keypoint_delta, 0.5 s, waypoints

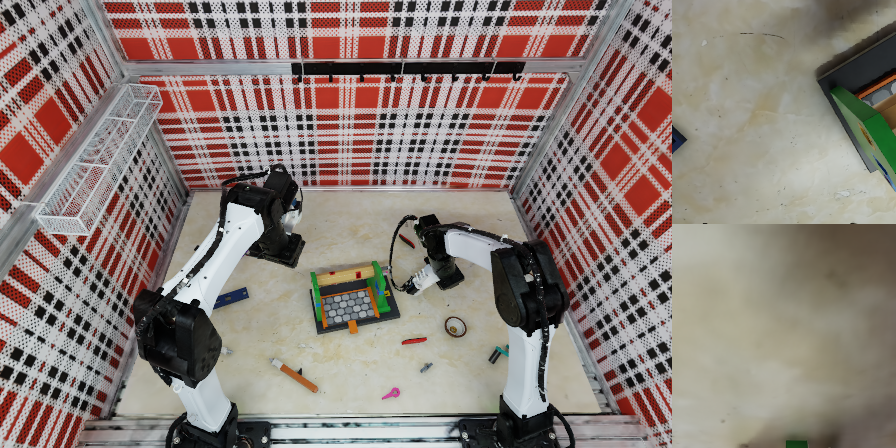R 311 871 510, 33 94 11, -35 1 94, 28. L -124 682 457, 7 98 18, 95 0 -32, 53. Camera 886, 0 77 64, 100 0 0

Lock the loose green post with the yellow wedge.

R500499502497502506501500498 L500500501505500495497502500
